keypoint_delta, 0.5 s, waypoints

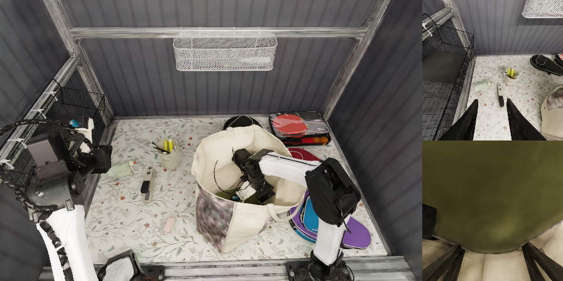R 189 837 434, 20 97 11, -53 1 85, 90. L -314 506 393, -2 52 86, 100 0 2, 45. Camera 865, 0 77 64, 100 0 0

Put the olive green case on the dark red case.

R501471507477502544521496475 L500500500505500500496500500
